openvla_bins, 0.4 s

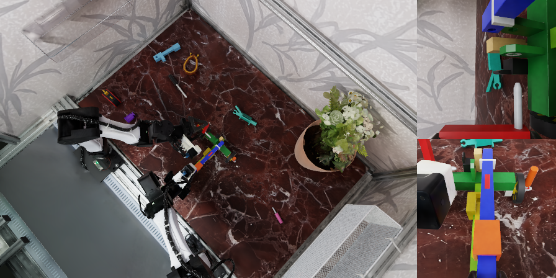R -67 130 1036, 57 -44 69, 71 69 -15, 14. L -24 -43 1088, 92 -17 37, -25 47 85, 62. Camera 1166, 0 -21 -98

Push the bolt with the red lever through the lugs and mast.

128 128 128 128 128 128 0 128 128 128 128 128 128 56
